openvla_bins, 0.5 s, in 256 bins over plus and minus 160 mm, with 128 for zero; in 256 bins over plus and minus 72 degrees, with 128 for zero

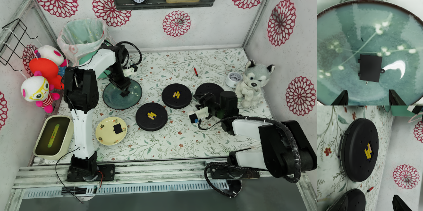R 184 -20 889, -57 -35 75, -27 -78 -56, 55. L -192 -89 978, 2 55 84, 73 56 -38, 52. Camera 832, -2 -55 -84

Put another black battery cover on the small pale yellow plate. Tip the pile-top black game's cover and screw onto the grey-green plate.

179 124 115 128 134 137 153 128 127 129 128 128 128 147
